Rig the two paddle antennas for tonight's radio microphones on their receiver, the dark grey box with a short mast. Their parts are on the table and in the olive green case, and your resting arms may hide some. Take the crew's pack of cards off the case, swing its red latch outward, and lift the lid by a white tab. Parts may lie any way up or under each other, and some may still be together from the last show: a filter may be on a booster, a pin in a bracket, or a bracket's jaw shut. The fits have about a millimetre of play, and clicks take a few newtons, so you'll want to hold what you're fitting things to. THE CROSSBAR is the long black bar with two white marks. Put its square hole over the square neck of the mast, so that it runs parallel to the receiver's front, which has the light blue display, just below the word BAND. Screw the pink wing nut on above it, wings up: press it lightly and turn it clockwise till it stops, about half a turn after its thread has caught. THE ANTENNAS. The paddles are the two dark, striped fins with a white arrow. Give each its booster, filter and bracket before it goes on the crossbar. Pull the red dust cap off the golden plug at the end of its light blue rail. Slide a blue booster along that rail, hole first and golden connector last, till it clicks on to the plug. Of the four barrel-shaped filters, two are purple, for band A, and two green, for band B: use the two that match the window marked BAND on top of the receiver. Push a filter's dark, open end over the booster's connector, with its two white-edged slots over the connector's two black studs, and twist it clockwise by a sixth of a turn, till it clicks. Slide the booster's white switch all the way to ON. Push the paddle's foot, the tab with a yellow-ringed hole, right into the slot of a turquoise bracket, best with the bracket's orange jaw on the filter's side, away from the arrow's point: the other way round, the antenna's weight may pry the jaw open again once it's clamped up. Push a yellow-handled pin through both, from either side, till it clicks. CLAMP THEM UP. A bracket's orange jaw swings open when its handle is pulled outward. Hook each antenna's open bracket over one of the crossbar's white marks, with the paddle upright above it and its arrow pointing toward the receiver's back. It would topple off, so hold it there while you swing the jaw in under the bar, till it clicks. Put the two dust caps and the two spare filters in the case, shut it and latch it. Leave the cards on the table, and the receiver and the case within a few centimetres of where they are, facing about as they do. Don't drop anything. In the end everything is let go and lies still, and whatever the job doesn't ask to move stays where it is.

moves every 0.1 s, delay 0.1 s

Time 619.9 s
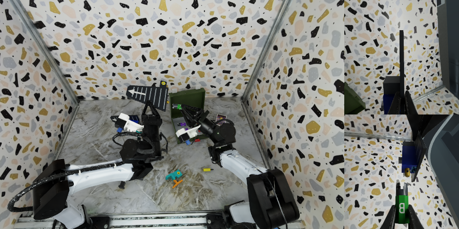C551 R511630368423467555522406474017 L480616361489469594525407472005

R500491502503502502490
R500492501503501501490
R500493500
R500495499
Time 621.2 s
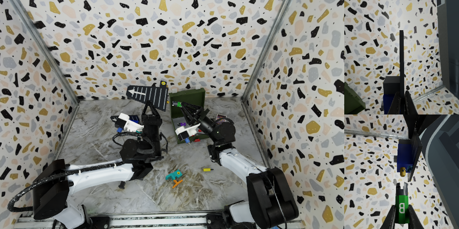C551 R511627369424464554523407471017 L480616361489469594525407472005

R492495498499494499490
R492497496499495499490
R495500497498496499490
R495503497498497499490
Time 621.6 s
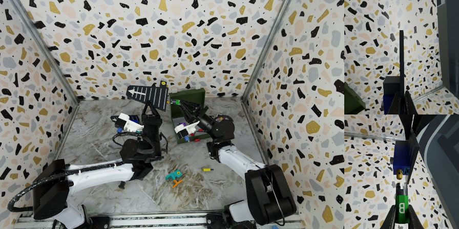C551 R510625370423463552524408470017 L480616361489469594525407472005

R496503497498497499490
R497503498498497499490
R498503498498497499490
R498504498498498499490
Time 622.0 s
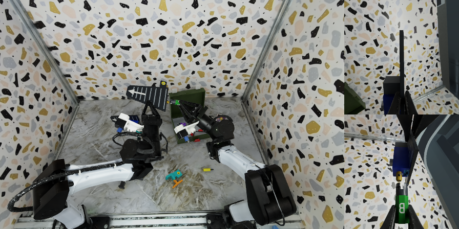C551 R509625369423463551525408470017 L480616361489469594525407472005

R498503499498498499490
R499503499
R499502499
hold
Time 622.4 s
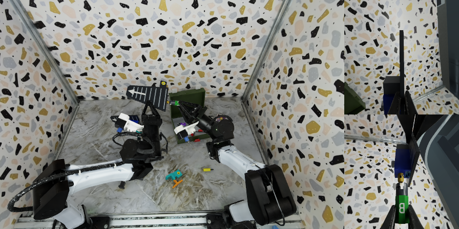C551 R508626369421464550524407472017 L480616361489469594525407472005

hold
hold
hold
hold
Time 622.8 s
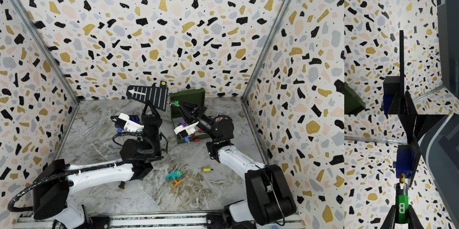C551 R508626369421465550524407473017 L480616361489469594525407472005

R500498500
R499498500
R498497500
R497497500
R496496500
R496496500
R497495500
R497496501
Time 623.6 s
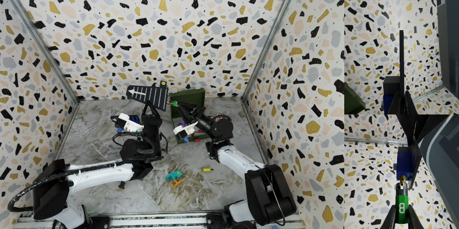C551 R507626369420465550524407474017 L480616361489469594525407472005

R497496501
R497495501
R497496501
R498497501
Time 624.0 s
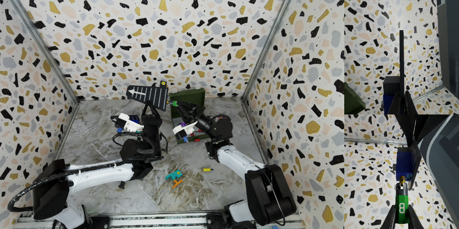C551 R507626369421465550525407474017 L480616361489469594525407472005

R498497501
R498497501
R498497501
R499498501
hold
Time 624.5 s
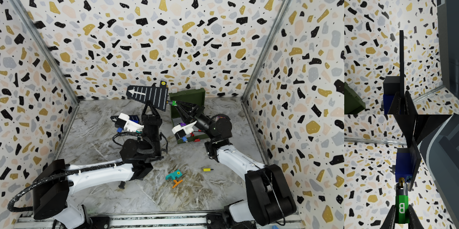C551 R506625369421465550524407473017 L480616361489469594525407472005

hold
hold
hold
R500499502
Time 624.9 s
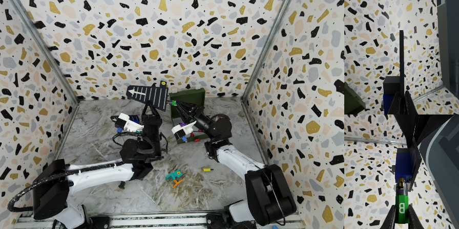C551 R506625369421465550524407472017 L480616361489469594525407472005

R499499501
R498499501
R498499501
R499499501
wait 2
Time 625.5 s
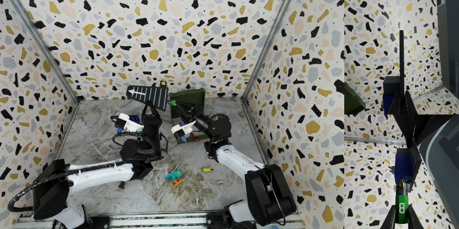C551 R505625369421465550524407473017 L480616361489469594525407472005

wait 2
R498499501
R497498500 L501500500
R496498499
R496498499 L502501500
R496498499500499500490 L502501500
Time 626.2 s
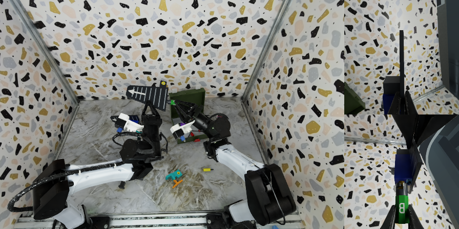C551 R505624369421465550524407472017 L480616361489469594525407472005

R495498498 L503502500500501501496
R494498498 L504502500
R493499497 L505503500
R494499497 L506503500
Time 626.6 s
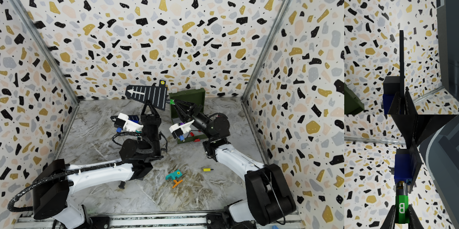C551 R504624370421465551524407473017 L480615361488468594524407472005

R495499497 L506503500
R496499496 L506503500
R496499496 L506503500
R496499496 L506503500
R496499496 L506503500
R497499496 L505503500
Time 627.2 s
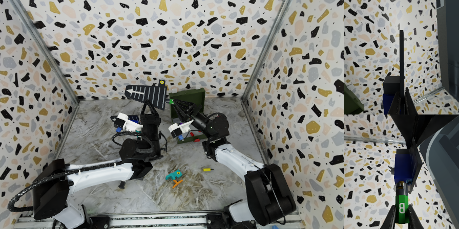C551 R503624370422465551524407473017 L479615362488468594524407472005

R498499497 L505503500
R499500497 L504503500
R499500497 L504503500
R499500497 L504502500
R499499498 L503502500
R499500498 L503502500
R499499498 L503502500
R499499498 L503502500
R499499498 L503502500
R499499498 L503502500
L503502500
L503502500
L503502500
L503502500
R503500499 L501501500
R507501500 L499500500500500500496
R506501500
R505501500
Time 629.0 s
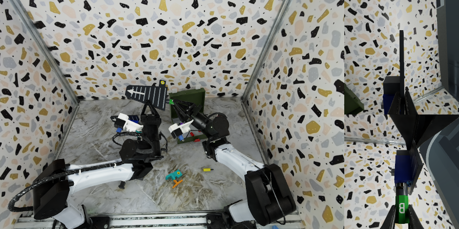C551 R503624369421465550524407473017 L480615361488468594524407471005

R504501500 L498500501
R504501500 L497500501
R504501500 L497500501
R502500500 L498500501
R499500500 L498500501
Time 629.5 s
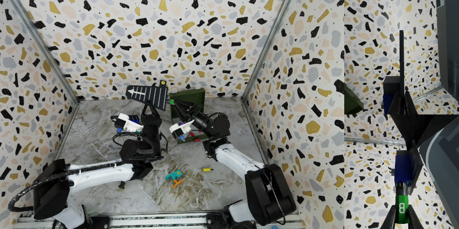C551 R504624369421465550524407472017 L480615361489468594524407471005

R498500500 L499501501
R496499500500500500490 L501502501500500502496
R495499500 L502502501
R494498499 L502502501
R492498499 L503502501
R491498499501499500490 L503502501
R491498499 L503502501
R492498499 L504502501
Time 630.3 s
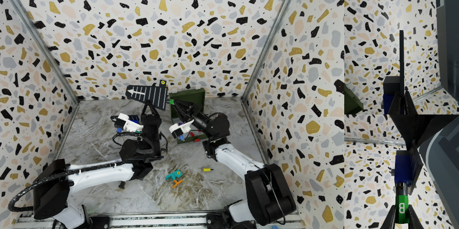C551 R504624369421465550524407472017 L480615361489468594523407471005

R492497498 L504502500
R492497498 L504501500
R492496497 L504501499
R493496498 L504501500
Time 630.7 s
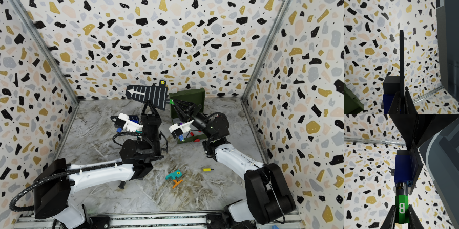C551 R503624370421465550524407472017 L480616361488468594524407471005

R494497498 L505502500
R495498498 L506503500
R496499497 L506503500499502502496
R496499497 L506503500499502502496
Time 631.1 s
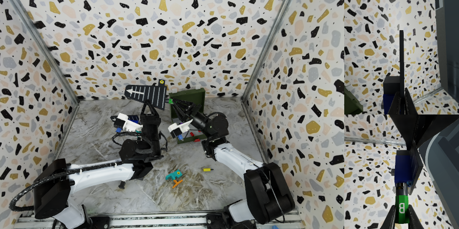C551 R503623370421464550524407472017 L479615362487467594524407471005

R496499497 L507503499499502502496
R496499497 L507503500499502502496
R496499497 L507503500499502502496
R496499497 L507503500499502502496
R496499497 L507503500499502502496
R496499497 L507503499499502502496
R496499497 L507503499499502502496
R502500499 L503502500499501501496
R506500500501498499490 L500501500499500500496
R506500500
R506500499
R505500499
R505499499
R505500499
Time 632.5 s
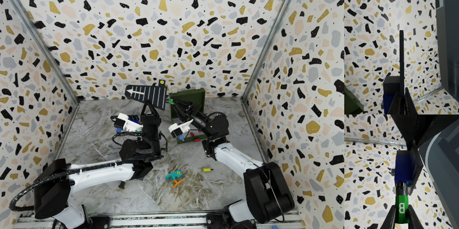C551 R503624370420465549524407471017 L479615362488467594524407471005

R503499499
R500498499
R498498499 L501500500500501501496
R497497498 L504501500
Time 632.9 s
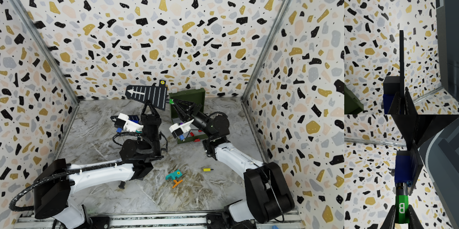C551 R503624370420465548523407472017 L480615361488468594524407471005

R496497498 L505502500500502502496
R494497498501499500490 L505501500
R493496497 L505501500
R491496497501498500490 L505501500
R490495496 L505501500501502502496
R490495496 L506501499
R491496495 L506501499
R492496496 L507502499
R492496496 L507502499501502502496
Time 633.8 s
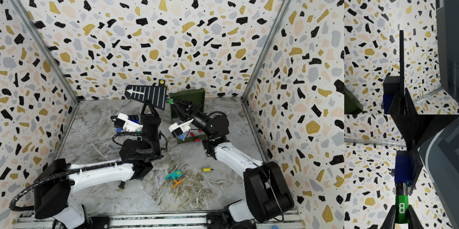C551 R503624370420465548524407472017 L479615362487467594523407471005

R492496496 L507502499501502502496
R492496496 L507502499501502502496
R492497496 L507502499500502503496
R492497496 L507503499500502503496
R492497496 L507503499500502503496
R492497496 L507503499500502503496
R492497496 L507502499500502503496
R492497496 L507503499500502503496
R492497496 L507503499500502503496
R492497496 L507503499500502503496
R492497496 L507502499500502503496
R499499498 L504502500500501502496
R505500499500500499490 L501501500499500501496
R506500499 L500500500
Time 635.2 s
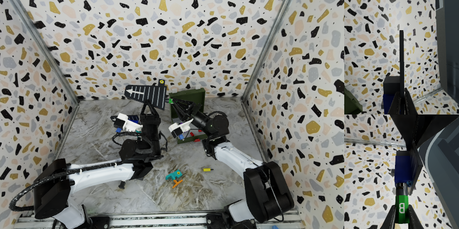C551 R503623370420465548524407471017 L479615362487467594523407471005

R505500499
R504500499
R504499499
R503499498 L498499499
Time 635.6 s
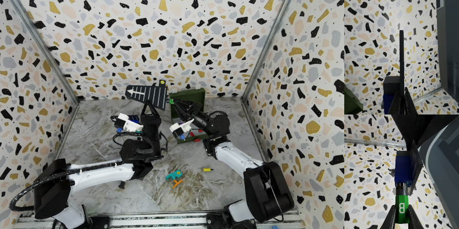C551 R503624370419466547523407471017 L480616362488468594523407471005

R501498498 L498499500
R499497498 L498499499
R498497498 L502500499501500501496
R497497498 L504501499501501502496
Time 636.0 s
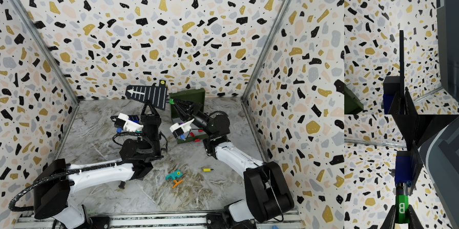C551 R503624370419466547523407472017 L480616362488468594523407471005

R496497497 L506501499501502502496
R494496497500500500490 L507501499501502502496
R493496496 L507501499501502502496
R491495495501499500490 L507502499501502502496
R489495495 L507502499501502502496
R490495495 L507502499501502502496
R490495495 L508502499501503502496
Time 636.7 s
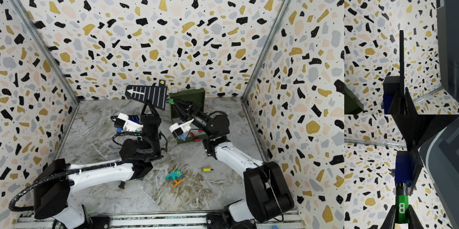C551 R503624370419466548523407472017 L480615362488468594524407471005

R491495495 L509502498501503502496
R491495495 L509502498501503502496
R492495495 L509502499501503502496
R492496495 L509503499501503502496
R492495495 L509503499501503502496
R492496495 L509503499501503502496
R492496495 L509503499501503502496
R492496495 L509503499501503502496
R492496495 L509503499501503502496
R492495495 L509502499501503502496
R492496495 L509503499501503502496
R492496495 L509503499501503502496
R492496495 L509503499501503502496
R499498497500499500490 L505501499500501501496
R505500499500500500490 L501500499
R506501499 L500500500500500500496
R505501499
R505500499
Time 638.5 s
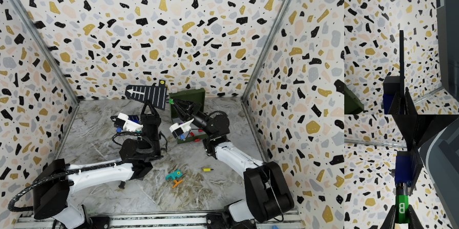C551 R503624370419466547523407472017 L480615362488468594524407472005

R504500499
R504500499
R502499499
R500499499
R498498499 L502500500501501500496
R497498498 L505501499501502501496
R496498498 L508502499501503501497
R496498498500500501490 L508502499502503502496
R494497497 L509502499501503502496
R492497496 L509503499501503502496
R491496495501499501490 L510503500501503502496
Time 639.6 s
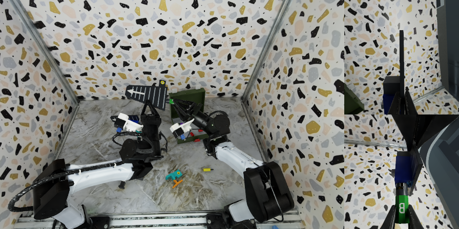C551 R503624370418466547523407472017 L480616362488468594524407471005

R489496495 L510503500501503502496
R490496495 L511504500501503503496
R490496495 L511504499501503503496
R491496495 L511504499501503503496
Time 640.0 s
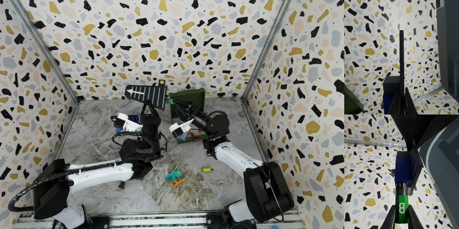C551 R503624370419466547523407472017 L479615362488468594524407471005

R491497495 L511504499501504503496
R491497495 L511504500500504503496
R491497495 L512504500500504503496
R492497495 L512504499500504503496
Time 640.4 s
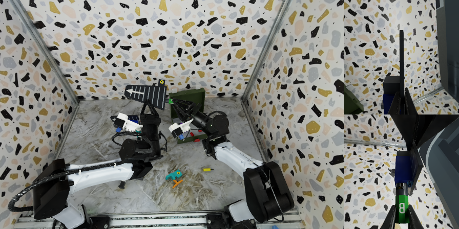C551 R502623370419465548524407472017 L479615362488468594524407471005

R492497495 L512504499500504503496
R492497495 L512504499500504503496
R492497495 L512505499500504503496
R492497495501497499490 L512505499500504503496
R492497495501497499490 L512504499500504503496
R492497495 L512504499500504503496
R492497495 L512504499500504503496
R492497495 L512505499500504503496
R499499497501499500490 L506503500500502502496
R506501499500500501490 L501501500499500500496
R507501499 L501501500
R506501499
R505501499
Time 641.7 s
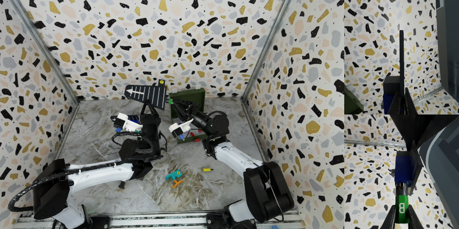C551 R503624370419465547524407473017 L479615362488468594524407471005

R505501499
R505500499
R503500499
R500499499
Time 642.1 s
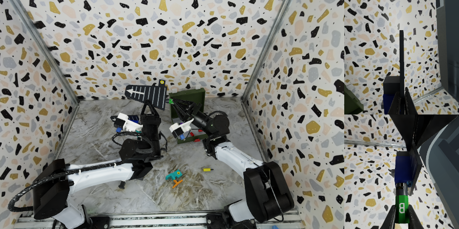C551 R503624370419466547524407473017 L480615362488468594524407471005

R498499499 L504501500500501501496
R497498498 L507502499500502502496
R496498498501500500490 L510503499501503503496
R496498498 L511504499501503503496
R494497497 L511504499501503503496
R492496496502499500490 L511503499501503503496
R490496495 L511504499501504503496
R488496494502498500490 L512504499501504504496
R488496494 L512504499501504504496
R488496494502497500490 L512504499501504504496
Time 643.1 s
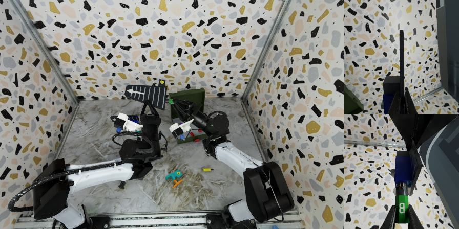C551 R503624370419465547524407473017 L479615362488468594524407471005

R489496494502497500490 L512504499501504504496
R489496494502497499490 L512504499501504504496
R489496494502497499490 L512504499501504504496
R489496494502497500490 L512504499501504504496
R489496494502497500490 L513504499501504504496
R489496494502497499490 L512504499501504504496
R489496494502497499490 L512504499501504504496
R489496494502497499490 L512504499501504504496
R489496494502497499490 L512504499501504504496
R489496494502497500490 L512504499501504504496
R489496494502497500490 L513504499501504504496
R489496494502497499490 L513504499501504504496
R489496494502497499490 L513504499501504504496
R491497495501498500490 L510503499501503503496
R494498496 L507502500500502502496
R497498498501499500490 L504502500500501501496
R499499499500500500490 L501501500
R500499499 L500500500500500500496
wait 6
R498499499
R496498500
R495502501496499500490
R495505502492498500490
R495506502492498500490
R495505501489497500490
